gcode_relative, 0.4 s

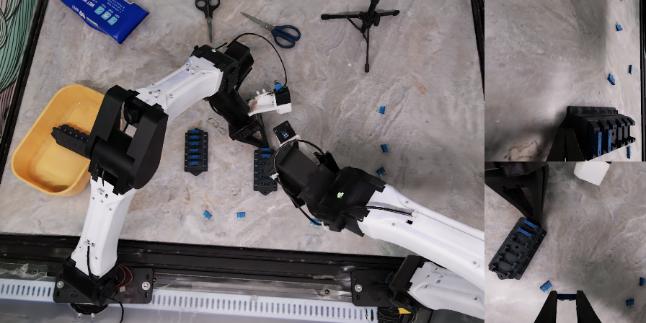R 227 -104 101, 55 4 -83, 44 -86 25, 17. L 307 -26 19, -43 -57 -70, -81 -9 58, 0. Camera -2 -5 845, 31 3 -95, 1 -100 -3

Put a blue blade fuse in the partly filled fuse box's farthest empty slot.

T1 G91 G1 X-8.2 Y39.5 Z1.8 A7.3 B-11.6 C-9.0 S2.3
T2 G91 G1 X0.0 Y0.0 Z0.0 A0.0 B0.2 C0.0 S0.3
